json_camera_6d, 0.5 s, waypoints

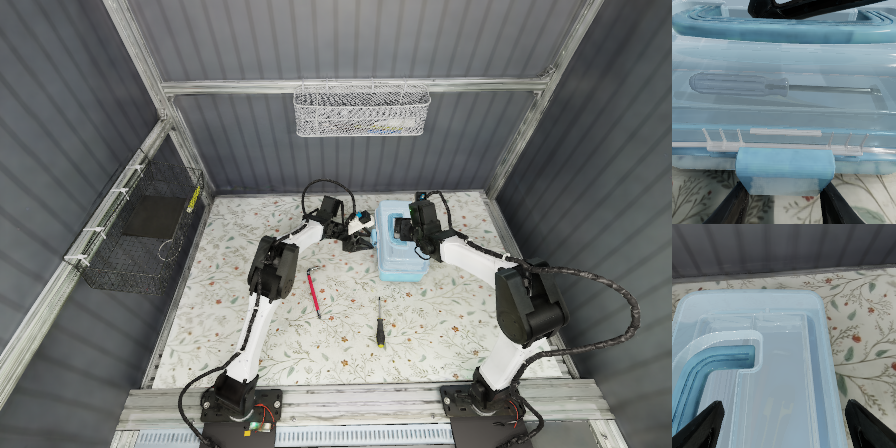R 248 3 960, 3 -21 98, 100 4 -3, 83. L 115 58 1017, 91 28 31, -1 75 -66, 47. Camera 884, -2 -63 -77
{"right": {"position": [0.248, 0.003, 0.960], "rotation": [0.035, -0.977, -0.209, 0.999, 0.041, -0.026], "gripper": 0.083}, "left": {"position": [0.115, 0.058, 1.017], "rotation": [0.422, -0.595, -0.684, -0.006, 0.753, -0.658], "gripper": 0.047}}

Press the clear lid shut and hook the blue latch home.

{"right": {"position": [0.244, 0.027, 0.972], "rotation": [0.013, -0.992, -0.122, 1.000, 0.015, -0.020], "gripper": 0.082}, "left": {"position": [0.126, 0.062, 1.023], "rotation": [0.419, -0.595, -0.686, -0.010, 0.752, -0.659], "gripper": 0.075}}
